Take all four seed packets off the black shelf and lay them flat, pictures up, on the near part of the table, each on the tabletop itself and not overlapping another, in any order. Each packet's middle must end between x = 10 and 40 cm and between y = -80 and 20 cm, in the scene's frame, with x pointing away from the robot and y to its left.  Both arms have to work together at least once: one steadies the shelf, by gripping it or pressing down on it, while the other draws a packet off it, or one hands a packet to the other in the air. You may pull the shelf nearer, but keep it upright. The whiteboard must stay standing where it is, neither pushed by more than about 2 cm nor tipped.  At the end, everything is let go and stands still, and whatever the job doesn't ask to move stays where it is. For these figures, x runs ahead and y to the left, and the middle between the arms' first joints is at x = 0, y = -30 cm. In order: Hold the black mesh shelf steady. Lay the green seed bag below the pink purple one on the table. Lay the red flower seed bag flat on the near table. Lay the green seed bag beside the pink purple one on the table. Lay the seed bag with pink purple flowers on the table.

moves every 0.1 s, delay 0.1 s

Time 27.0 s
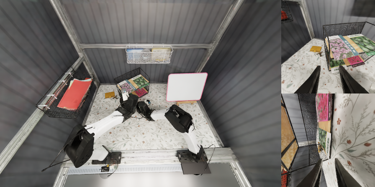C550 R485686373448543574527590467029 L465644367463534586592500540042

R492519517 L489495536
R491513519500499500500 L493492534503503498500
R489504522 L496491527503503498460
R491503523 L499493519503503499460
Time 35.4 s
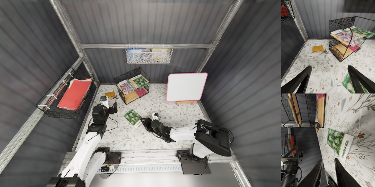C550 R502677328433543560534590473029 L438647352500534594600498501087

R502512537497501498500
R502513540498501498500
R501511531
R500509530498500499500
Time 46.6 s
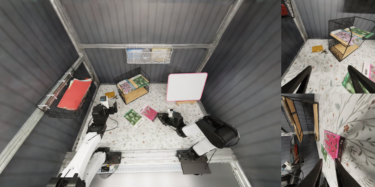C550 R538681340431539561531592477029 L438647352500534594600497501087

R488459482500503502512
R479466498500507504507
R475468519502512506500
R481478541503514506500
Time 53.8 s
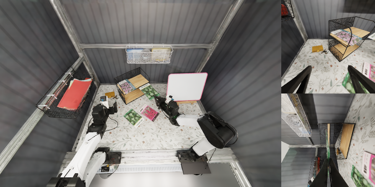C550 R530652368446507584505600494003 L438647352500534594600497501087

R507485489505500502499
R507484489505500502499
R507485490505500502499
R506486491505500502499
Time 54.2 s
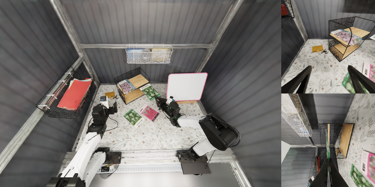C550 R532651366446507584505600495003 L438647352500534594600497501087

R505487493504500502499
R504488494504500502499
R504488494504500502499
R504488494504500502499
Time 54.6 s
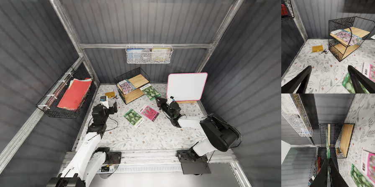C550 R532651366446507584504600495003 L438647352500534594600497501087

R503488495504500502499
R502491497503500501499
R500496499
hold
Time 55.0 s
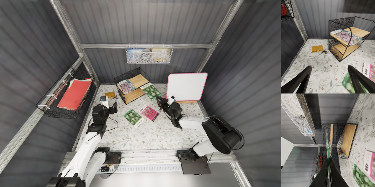C550 R533647364446503584502600498003 L438647352500534594600497501087

R500502500
R500502500
R500502500
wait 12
R510508491499497499499
R521514483498495498499
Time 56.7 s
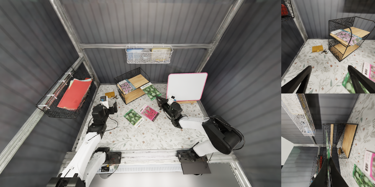C550 R533648364446503584503600498003 L438647352500534594600497501088

R529517476497492497499
R520507479500492499499
R516505477500489499499
R516510475499488498499
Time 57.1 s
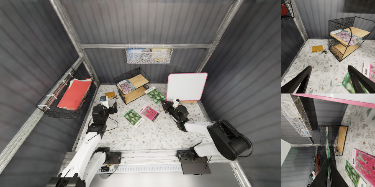C550 R544654358443509582506600494003 L438647352500534594600497501088

R521514471499487497499
R516510477499489498499
R513512475499487498499
R515514473498486497499
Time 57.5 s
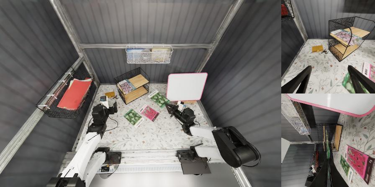C550 R552658352439511578508599492003 L438647352500534594600497501088

R521518470498486497499
R514513474498487497499
R512514473498485498499
R514515471498484497499
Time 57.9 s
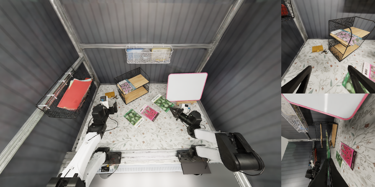C550 R561662345434515573511599490003 L438647352500534594600497501088

R520520467497485497499
R513517471497486498499
R510517469496484498499
R513519468496483498499
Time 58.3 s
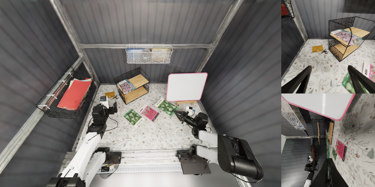C550 R570667338428519567516598489002 L438647352500534594600497501088

R520520466496484498499
R514514472497485499499
R509517467496484501499
R509521461494484503499
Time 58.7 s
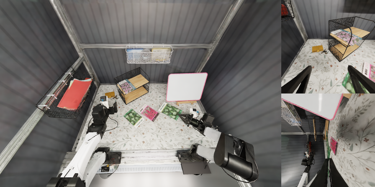C550 R579672334425525561523597488002 L438647352500534594600497501088

R514521458494485503499
R511522462497487504499
R507523466499488504499
R499519472499490503499
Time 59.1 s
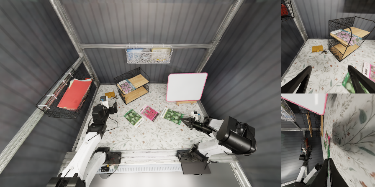C550 R585680328420528553525596486002 L438647352500534594600497501088

R492511479500491503499
R490502488500494499527
R491503493496496499527
R491509495491498495518
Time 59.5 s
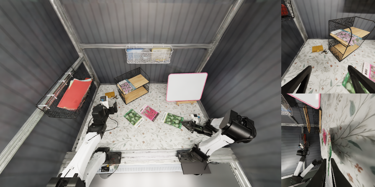C550 R586685323418529549527596490019 L438647352500534594600497501088

R491513496488499491500
R498510495488500492500
R505507494489501495500
R514501489490501500500
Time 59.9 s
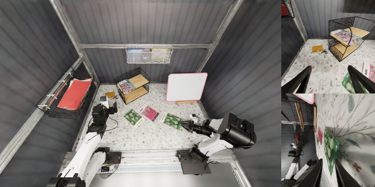C550 R585688322421541546539591487028 L438647352500534594600497501088

R519493485491501502500
R513475486493500504512
R499460486493498506512
R476459494493498507507
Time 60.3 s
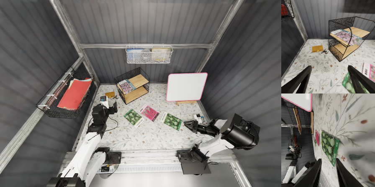C550 R593685321424545548542589484040 L438647352500534594600497501088

R463463503494499508500
R458473508493501510500
R458481513492505512500
R461486520493508512500
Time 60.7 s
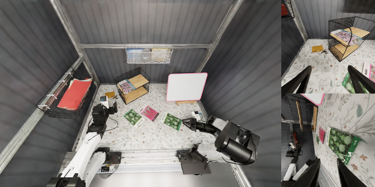C550 R582677322423546544545588486040 L438647352500534594600497501088

R460486525494509511500
R471487524495509510500
R473486527495509509500
R472488529496509507500
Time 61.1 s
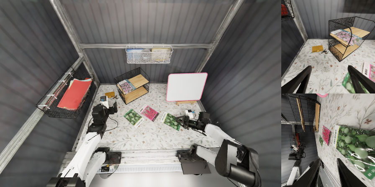C550 R571674327423543547540590482040 L438647352500534594600497501088

R465489529496508506500
R474490525497509505500
R476488529499510504500
R474489530499510503500
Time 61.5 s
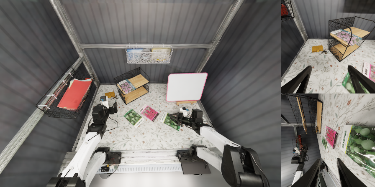C550 R560672333423542548536591480040 L438647352500534594600497501088

R466490530499509502500
R474492526499509502500
R475487531501510502500
R473483535503510502500
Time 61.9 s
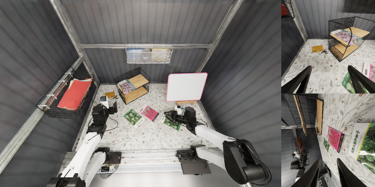C550 R550672336424543548536590476040 L438647352500534594600497501088

R465481536504509502500
R472483530503508502500
R473484530503509503500
R471484531503509503500
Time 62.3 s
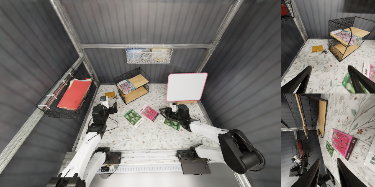C550 R540669344426542552535591476040 L438647352500534594600497501088

R463485532502508503500
R470486527502507503500
R470485528503508503500
R469486529502508502500
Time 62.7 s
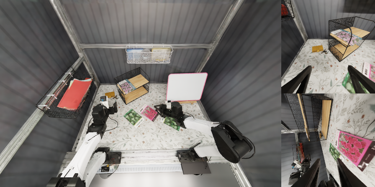C550 R530667350427541555533591476040 L438647352500534594600497501088

R461486530502507502500
R469488525502507502500
R470490524501507502500
R469492525500507502500
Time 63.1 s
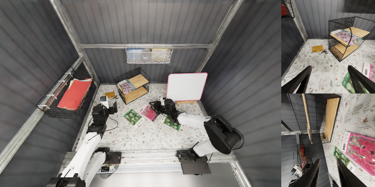C550 R519664357429540558532592476040 L438647352500534594600497501088

R461490528501507502500
R468493522500506502500
R469496521499506501500
R469498522498507501500
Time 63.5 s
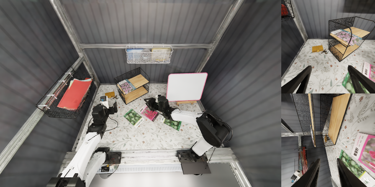C550 R509661363430537561530593478040 L438647352500534594600497501088

R462497526499507501500
R468499519498506501500
R469500519498506500500
R469500521498506500500
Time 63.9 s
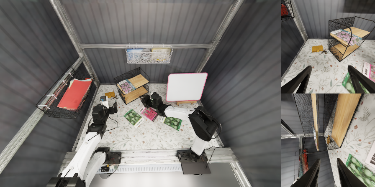C550 R499659369432536564528593478040 L438647352500534594600497501088

R462499525498506500500
R469502518498505500500
R474503519497504499500
R479504520497504499500
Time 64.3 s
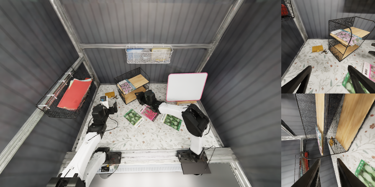C550 R488656376433535566527594477040 L438647352500534594600497501088

R479502524497504499500
R481504520497503499500
R486508513497503499500
R488510510497502498500
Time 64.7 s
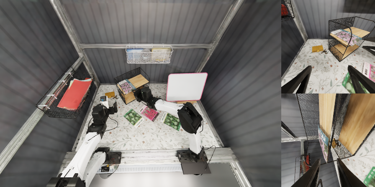C550 R483653382434534567526594478040 L438647352500534594600497501088

R490510510497502498500
R489508510497502499500
R490507509498502499500
R491508509498502499500
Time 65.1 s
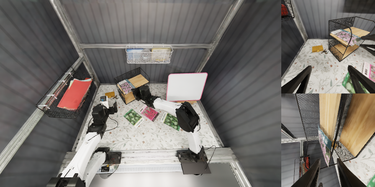C550 R481652385435535567526594477040 L438647352500534594600497501088

R491509510498502499500
R492509508498502499500
R493509507498502499500
R494509506498502499500
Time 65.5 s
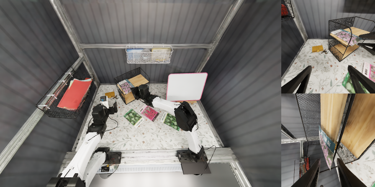C550 R479652387435535567527594477040 L438647352500534594600497501088

R494509506
R495509505
R496510504
R496510504
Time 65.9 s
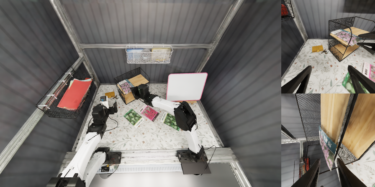C550 R479652388435536567527593476040 L438647352500534594600497501088

R496509504
R496509504
R497508502
R498505500
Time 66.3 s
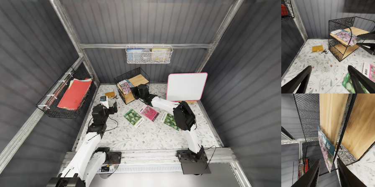C550 R479654389436537567527593475040 L438647352500534594600497501088

R498501499
R497498499
R497498499
hold
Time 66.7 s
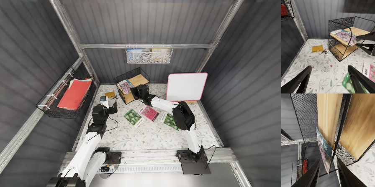C550 R478655389437537568527593474040 L438647352500534594600497501088

hold
hold
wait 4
R501499500500500501461
R501497500501500501461
